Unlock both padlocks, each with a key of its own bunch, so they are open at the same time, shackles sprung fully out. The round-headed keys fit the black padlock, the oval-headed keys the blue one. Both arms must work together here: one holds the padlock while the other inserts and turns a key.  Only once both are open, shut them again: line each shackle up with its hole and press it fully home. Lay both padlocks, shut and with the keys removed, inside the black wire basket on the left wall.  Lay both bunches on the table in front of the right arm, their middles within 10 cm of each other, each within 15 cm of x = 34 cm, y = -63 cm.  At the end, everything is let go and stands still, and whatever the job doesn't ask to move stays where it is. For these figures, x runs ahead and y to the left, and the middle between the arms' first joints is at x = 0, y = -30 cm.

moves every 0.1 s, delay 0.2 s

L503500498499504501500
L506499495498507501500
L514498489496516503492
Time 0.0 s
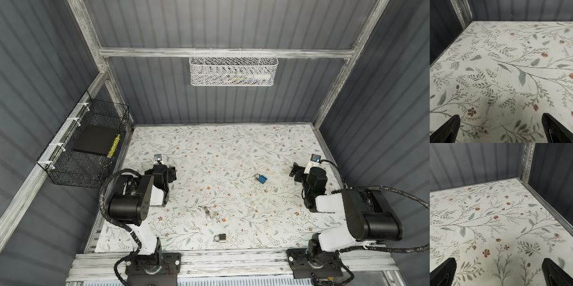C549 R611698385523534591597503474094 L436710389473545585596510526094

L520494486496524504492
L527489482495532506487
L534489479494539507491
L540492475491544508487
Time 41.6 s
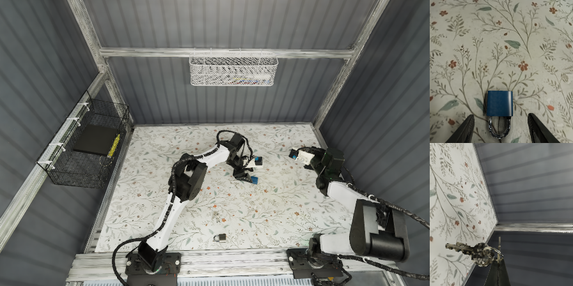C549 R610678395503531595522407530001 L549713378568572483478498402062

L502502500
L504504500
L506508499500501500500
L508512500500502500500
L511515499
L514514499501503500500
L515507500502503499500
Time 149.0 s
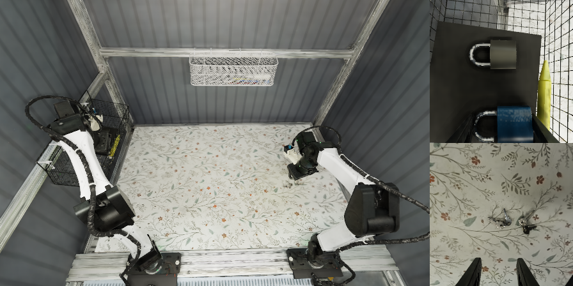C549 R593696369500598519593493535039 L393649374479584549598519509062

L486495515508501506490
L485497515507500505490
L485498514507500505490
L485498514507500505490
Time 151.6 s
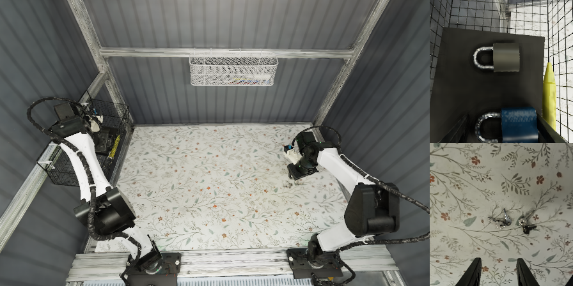C549 R593696369500598519593493535039 L392649375477582552597522508071

L522437505519500500500
L533429501521499499500
L551431497519497495500
L563435493518495491500
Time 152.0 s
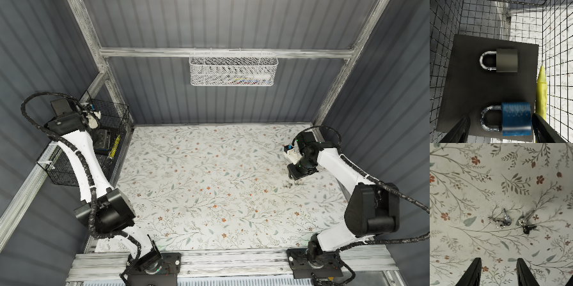C549 R593696369500598519593493535039 L395641375477580555597520511071

L564443492515492489500
L564455492512492486500
L544465494510491489500
L528473497509491491500
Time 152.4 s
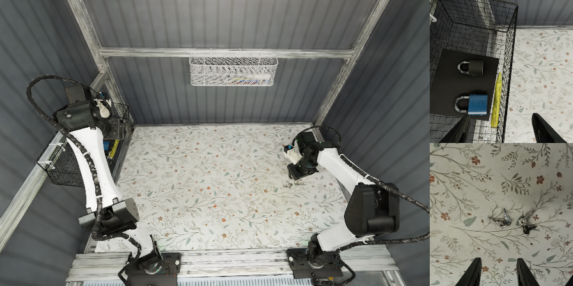C549 R593696369500598519593493535039 L416628374484578560599509514071

L512479501509492494500
L503482505509494497500
L499481507510497499500
L499478508511499501500
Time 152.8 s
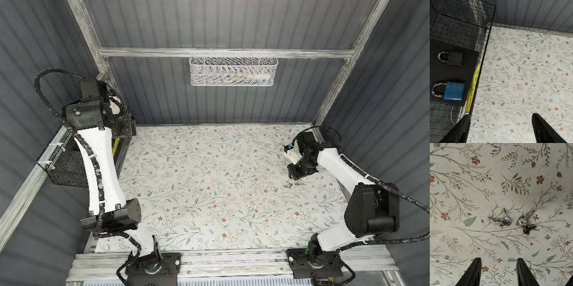C549 R593696369500598519593493535039 L424627372487580558598501521071

L500477508512500501500
L499476508512500502500
L499478508512500502500
L499479508511500502500
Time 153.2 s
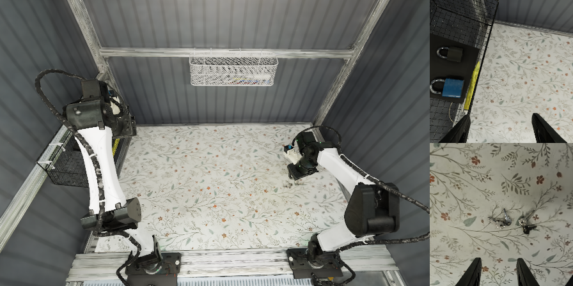C549 R593696369500598519593493535039 L424626372486581558597500523071

L499483506509500502500
L500488503506500501500
L500492501504500501500
L501495500
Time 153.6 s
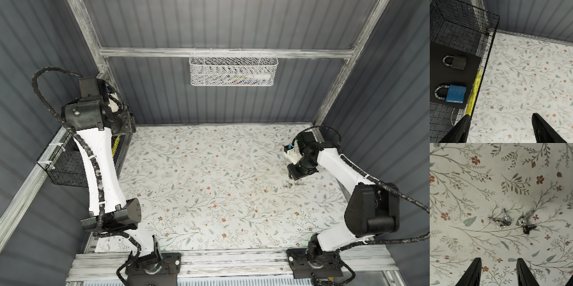C549 R593696369500598519593493535039 L423623374485576563597500523071

hold
hold
L500502500
L500502500
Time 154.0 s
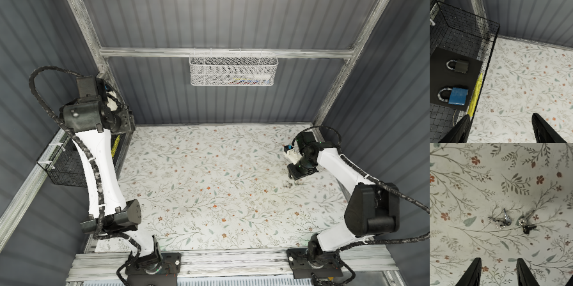C549 R593696369500598519593493535039 L423621374484574565597500523071

L500502500
L500502500
L500502500
L500502500
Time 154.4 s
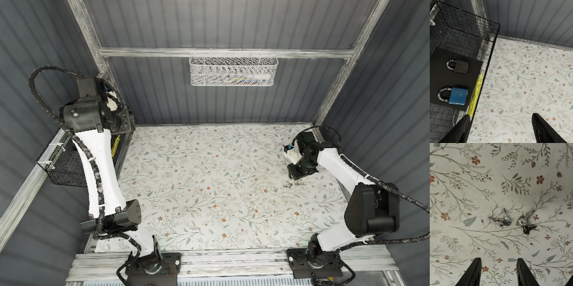C549 R593696369500598519593493535039 L423621374484574565597500523071

L501502500
L501502500
L500502500
hold
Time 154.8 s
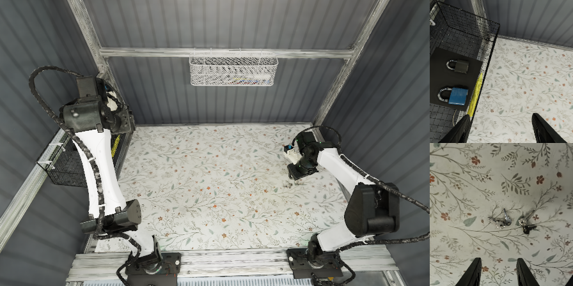C549 R593696369500598519593493535039 L423621374484574565597500523071

L500502500
L500502500
L500502500
L500502500
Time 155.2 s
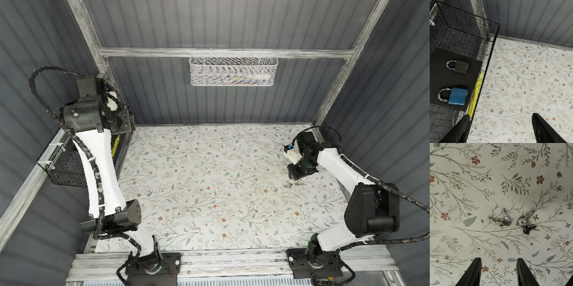C549 R593696369500598519593493535039 L423621374484574565597500523071

done
